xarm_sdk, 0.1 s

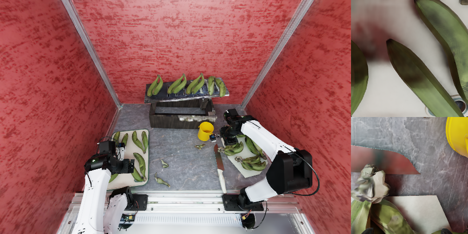R 318 -255 120, 15 0 -99, 97 17 14, 52. L 152 333 110, 24 -1 -97, 5 -100 3, 86. Camera -51 59 797, 63 -1 -77, 0 -100 1
right.set_servo_cartesian([318.3, -255.0, 119.8, 171.7, 1.3, 99.7])
right.set_gripper_position(488)
left.set_servo_cartesian([152.3, 333.0, 109.5, 178.3, -14.1, 3.5])
left.set_gripper_position(812)

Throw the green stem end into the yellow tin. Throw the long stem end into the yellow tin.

right.set_servo_cartesian([313.8, -222.0, 128.6, 170.9, 4.8, 100.0])
left.set_servo_cartesian([152.8, 317.4, 113.6, 178.6, -12.3, 10.2])
left.set_gripper_position(754)
